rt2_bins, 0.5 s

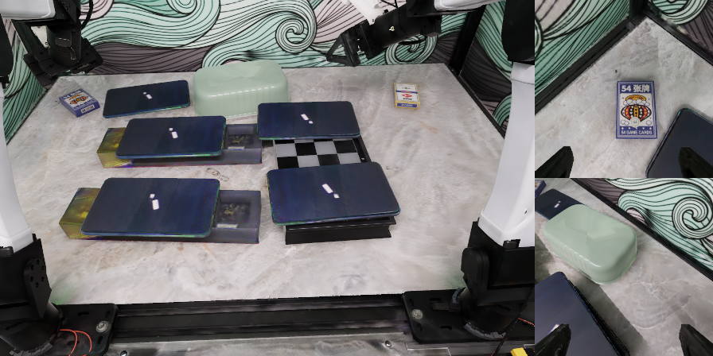R 504 -186 168, 55 61 -57, 74 -68 -1, 90. L 537 422 110, 45 45 -77, 70 -72 -2, 86. Camera -218 -13 508, 71 -1 -70, -3 -100 -2

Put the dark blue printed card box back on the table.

0 128 128 128 128 128 128 2 144 129 111 120 136 127 15
